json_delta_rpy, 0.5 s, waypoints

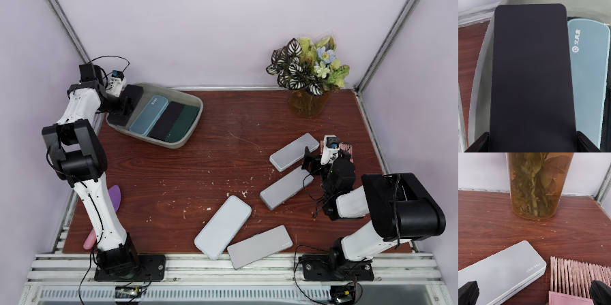R 362 -306 99, 96 -5 -26, -3 -100 7, 94. L 551 420 111, 54 -4 -84, -20 -98 -7, 68. Camera -111 10 846, 53 0 -85, 0 -100 0

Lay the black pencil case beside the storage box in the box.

{"right": {"position": {"x": 0.0, "y": 0.0, "z": 0.1}}, "left": {"position": {"x": 28.5, "y": 7.0, "z": 4.6}, "rotation": {"roll": -0.1, "pitch": -2.3, "yaw": -7.5}, "grip": 0.52}}
